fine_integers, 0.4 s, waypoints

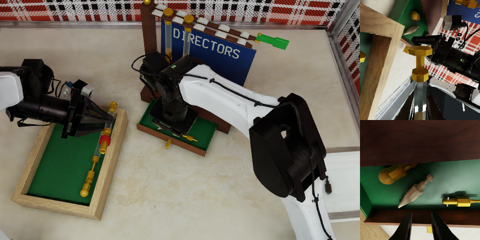R 346 -3 43, 1 8 -100, -50 -86 -7, 24. L 323 145 131, -6 -92 -40, 32 -39 86, 14. Camera -6 0 755, 47 -4 -88, -2 -100 3
34627,-344,4341,-29567,7878,229,2435,32349,14512,13069,19688,2880,-2726,1379

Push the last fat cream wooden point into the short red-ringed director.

36380,-459,6074,-27331,13686,-676,2355,32350,14512,13070,19667,2884,-2723,0
